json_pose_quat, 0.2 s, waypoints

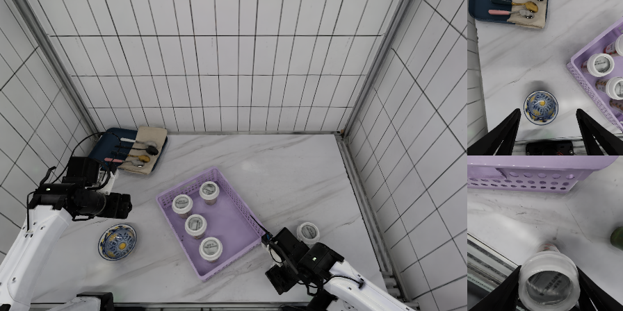R 115 -203 63, 19 16 -97, 59 -81 -1, 72. L 266 293 192, 40 -4 -91, -9 -100 0, 85. Camera -116 -62 889, 64 0 -77, 0 -100 0
{"right": {"position": [0.115, -0.203, 0.063], "rotation": [0.045, -0.943, -0.308, -0.117], "gripper": 0.072}, "left": {"position": [0.266, 0.293, 0.192], "rotation": [0.010, 0.977, -0.045, 0.207], "gripper": 0.085}}

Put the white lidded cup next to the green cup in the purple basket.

{"right": {"position": [0.114, -0.204, 0.079], "rotation": [0.041, -0.943, -0.308, -0.115], "gripper": 0.062}, "left": {"gripper": 0.086}}
